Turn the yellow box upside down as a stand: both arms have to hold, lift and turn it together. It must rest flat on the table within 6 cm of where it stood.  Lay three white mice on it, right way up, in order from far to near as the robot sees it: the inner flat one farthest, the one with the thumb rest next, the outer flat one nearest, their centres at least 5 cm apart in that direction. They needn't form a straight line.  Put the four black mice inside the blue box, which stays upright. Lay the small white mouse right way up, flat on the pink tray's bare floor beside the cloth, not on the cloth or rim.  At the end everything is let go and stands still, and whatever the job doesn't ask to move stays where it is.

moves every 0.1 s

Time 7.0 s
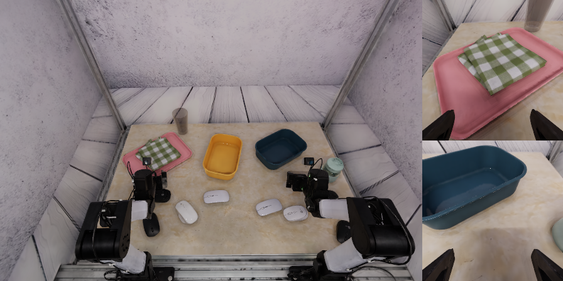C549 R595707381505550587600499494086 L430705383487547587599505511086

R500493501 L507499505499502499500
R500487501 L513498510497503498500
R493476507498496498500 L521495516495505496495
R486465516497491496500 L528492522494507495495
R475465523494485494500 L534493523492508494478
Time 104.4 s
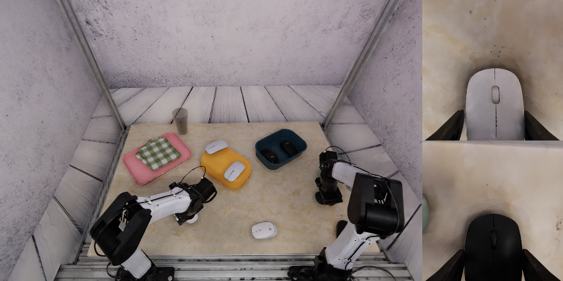C549 R624719358536593502505501400061 L470719343481594528578498562063

R496465503 L497466500500499500490
R493456506502497500490 L494457502500497500490
R489452508503496500490 L492454505501496499490
R490463504503496500490 L491467503500496500490
R492475501501497500490 L491480499
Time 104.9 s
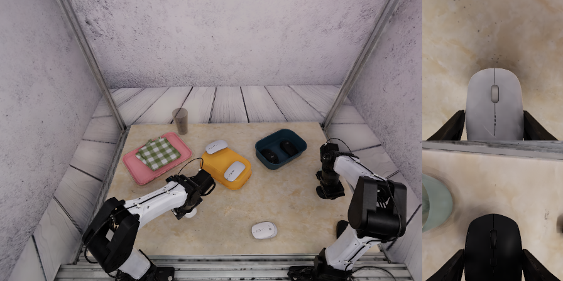C549 R622709360536593503507501400061 L469709344480594527576497565062

R496485498 L495488498
R498486500 L498489499
R498486503 L499489502
R499486504503499500490 L500489503
R499487504504499500490 L501490503
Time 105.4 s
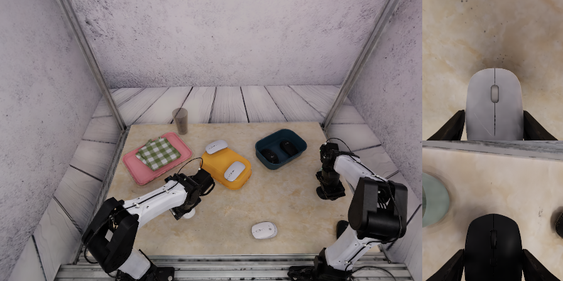C549 R621708359535594502508500400061 L468707343479594526576499565062

R499490503503499500490 L501492502
R499495502 L500496501
hold
hold
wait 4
R500495501 L504498505499505500490
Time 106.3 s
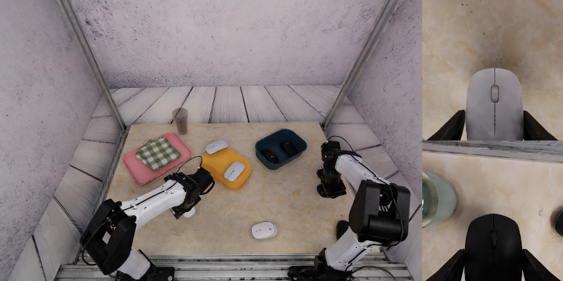C549 R621705359535594505508502400061 L468706344480594526576498565062

R501488501 L509496510498509500490
R500476504500498500490 L513494514497514500490
R498467506500495500490 L515496515495517500490
R495462509499490501490 L517499517492522501490
R492460511498486502490 L520499520491526501490
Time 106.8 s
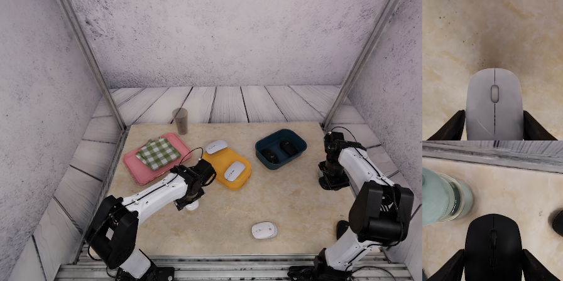C549 R621694364535593509514504401061 L473702350486595527584497554062

R490461512498481503490 L523498523491529501490
R488465514497478503490 L524497523492531501490
R486471515496475503490 L524498522492532501490
R485475517496473502490 L523499522493533501490
R484481518496471502490 L523499523493533500490
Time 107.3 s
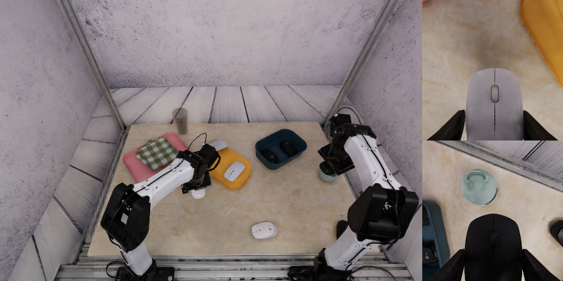C549 R617677372529593520540507409061 L481698361495597525597499524061

R484484518496471501490 L523500523494533500490
R484486519497471501490 L523499524495533500490
R484486520498471501490 L523500524496533500490
R484489521498471500490 L523500524497533499490
R483491521498471500490 L523501524498533499490
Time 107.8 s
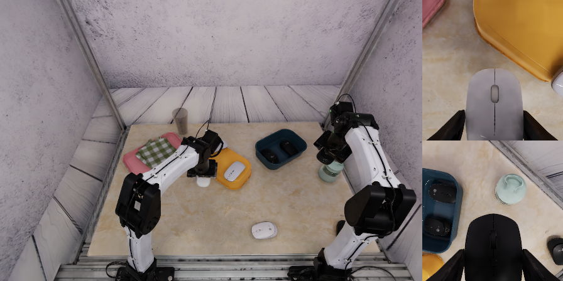C549 R611669380521593529569507428061 L489694372505597523599497489061

R483494522498470499490 L523501524499533499490
R483496522498470499490 L524501525499533499490
R483499522498470499490 L524501525500533498490
R483501523499471499490 L524501524500533498490
R483505524499471499490 L524502522501533498490
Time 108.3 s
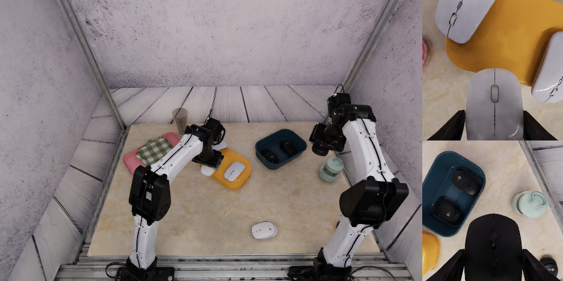C549 R605665388511593535590505456061 L496691383514597521589497455061

R483507524499470499490 L525503522502533498490
R483510525499470499490 L525505521502533498490
R482512526500470499490 L524507521503533498490
R482516526500470499490 L524512521504532498490
R482518527500470499490 L524516520504532498490
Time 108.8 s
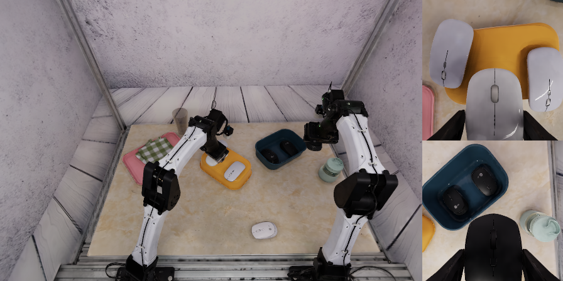C549 R600667395502594535599502489061 L504689393523595521569499427061

R482521530501470499490 L525526517503527498490
R481524531502470499490 L525534515502523497490
R480529532502471500490 L521536510501516498490
R480531535503471500490 L520532509501511497490
R480534536504474500490 L517522508502507496490
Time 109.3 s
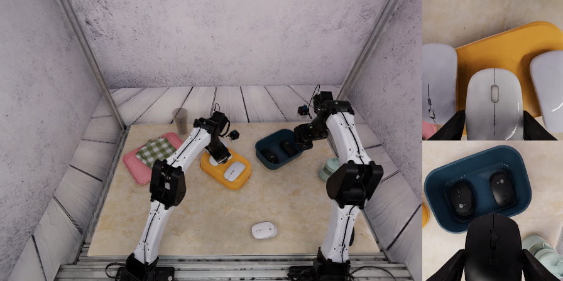C549 R595677404492594532597500523061 L508697398527595518554500416061

R481536535504476501490 L514517505501505496490
R481538533504479501490 L512516503500505497490
R482539532504482502490 L511513501500505497490
R483541531504486502490 L511513501500504497490
R484542529504488502490 L511513500499504497490
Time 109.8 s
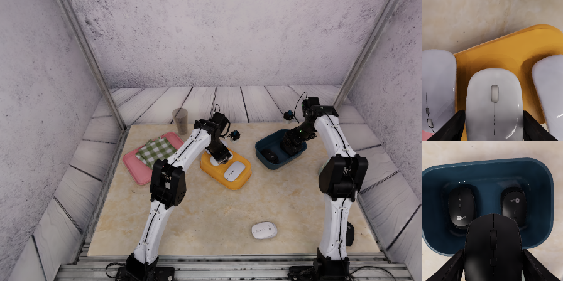C549 R589691413486594530590499544061 L509699398528594518552501415061

R485544526503491503490 L509511500499503498515
R485547523502493503490 L506508501500502499515
R486550519501495503490 L504505501500501499514
R486552516500496503490 L501504500
R488544514500497503490 L498498497
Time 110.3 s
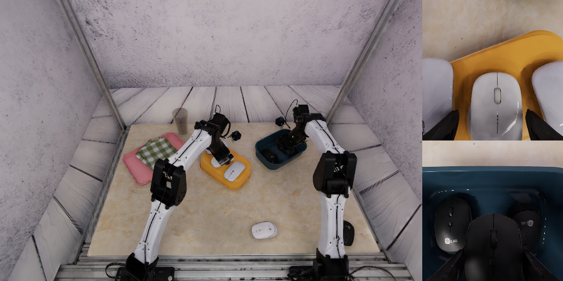C549 R586705419485594530587498550061 L511700399531593518551500414075

R490537512500498503490 L495493496
R493526509501499503490 L491480494500500501500
R494518506501499503490 L488468492
R495515504500499503490 L493459485502501500505
R495513503500499503490 L498451479503502499505
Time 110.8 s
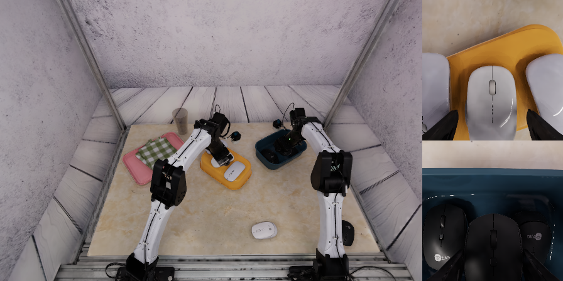C549 R585710421485594530586498551061 L510698397530594516550499413079

R495513502500499503490 L506455469502503499505
R495513502500499503490 L512461462502504500500
R495512501499500503514 L519472457500505501505
R497509501499500502509 L520481457499505502500
R498506500499500502508 L517486460499504502500
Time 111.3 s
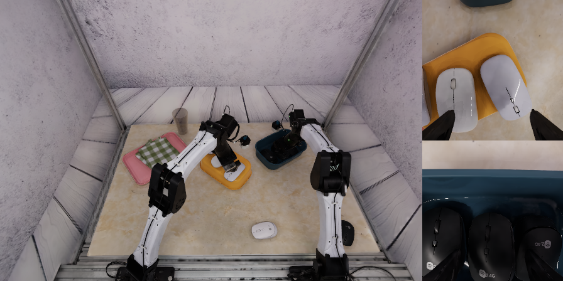C549 R584713421482594531586500551071 L518691384531594512541498409085

R499503500 L514487461499502503500
R501492496 L514487462500502503500
R504483493 L517486463502502502500
R506476491 L515487465502501502500
R511464486499502499508 L515489468502501502500
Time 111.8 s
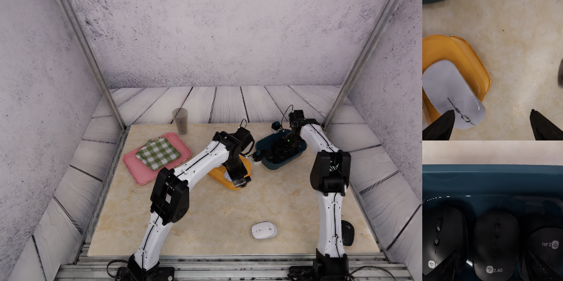C549 R583713420481594528586502552072 L526694367528596505532495405085

R515451482501503499508 L516490470503501501500
R517441481503504499505 L515492471503500501500
R523437475504507499508 L515493470503501502500
R527444468503510499508 L516493470503501501500
R528456462501512499500 L516493471504501501500
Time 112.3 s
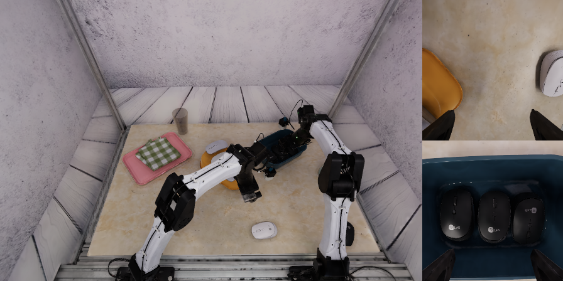C549 R588699412482594530588502547085 L535698353524597501524495403085

R528465460500514499500 L514496470503500501500
R528469460501515498500 L514495470504500501500
R528470462502515498500 L514495471504500501500
R529472463504515497500 L514495471504501501500
R529474463505516497500 L514496471504501501500
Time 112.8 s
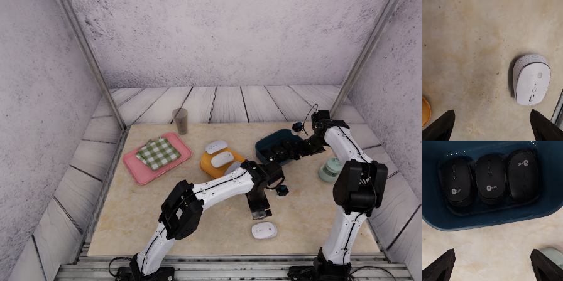C549 R595694396485595529594505534085 L543703339521598499517495402085

R529477462504516496500 L512499471504501501500
R529480462504516496500 L509502473503500502500
R529482462504516496500 L507502476503499502500
R529485461504515496500 L507501480503499502500
R529486461504515496500 L504502484503498502500
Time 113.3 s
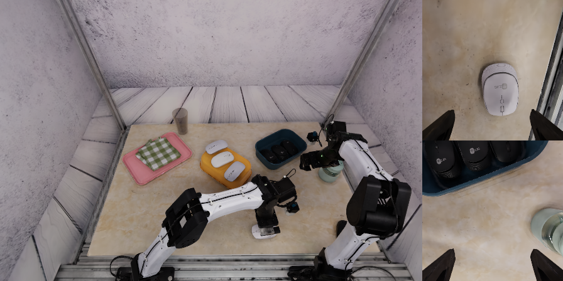C549 R603692379490595530598505518085 L548706326520598498511496401085

R529488462504515496500 L502503488503498502500
R528490462504515496500 L500505490503498503500
R528491461503515496500 L498502496503497502500
R528493460503514496500 L497500500502497502500
R527493460503514496500 L496500503502496502500
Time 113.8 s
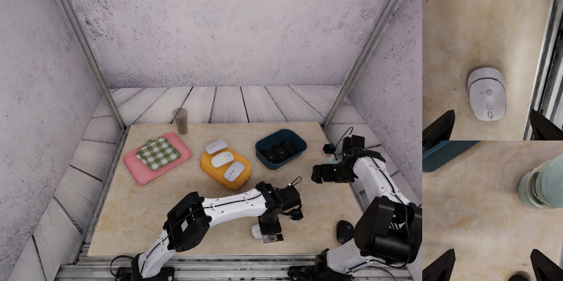C549 R612693364495594532600505501085 L550707321520598498509496400085

R526495459502514495500 L495499504502496502500
R525496459502514495500 L495499504502496502500
R525497459502514496500 L495499504502496502500
R524498458502514496500 L496499504502497502500
R523499457501514496500 L496499503
